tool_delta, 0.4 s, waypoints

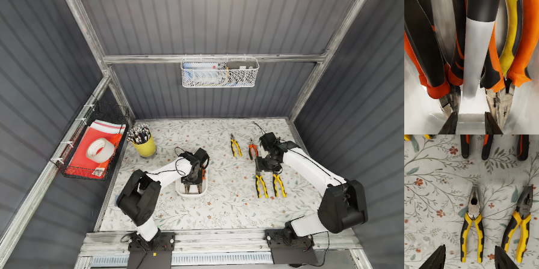R 303 770 388, 1 98 18, 100 -1 2, 51. L -58 830 345, -2 100 9, 100 2 -1, 27. Camera 884, -1 78 62, 100 1 0

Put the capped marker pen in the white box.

R500500500500501499501 L513503411499522499518
